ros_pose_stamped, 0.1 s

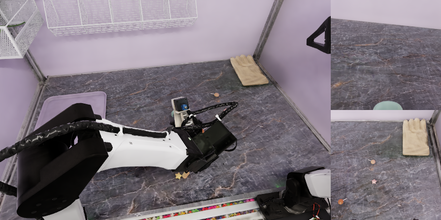R 216 -303 414, 77 -1 -64, -1 -100 0, 47. L 260 3 154, 96 12 -27, 14 -99 3, 19. Camera -112 97 628, 65 -11 -75, -17 -99 0
right_pose: {position: {x: 0.2157, y: -0.3035, z: 0.4137}, orientation: {x: 0.906, y: -0.004, z: 0.424, w: 0.002}}
right_gripper: {position: 0.0465}
left_pose: {position: {x: 0.2604, y: 0.0032, z: 0.1540}, orientation: {x: -0.793, y: -0.066, z: -0.605, w: 0.029}}
left_gripper: {position: 0.0187}

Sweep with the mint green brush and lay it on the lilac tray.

right_gripper: {position: 0.0472}
left_pose: {position: {x: 0.2287, y: 0.0196, z: 0.1481}, orientation: {x: -0.797, y: -0.046, z: -0.600, w: 0.053}}
left_gripper: {position: 0.0000}
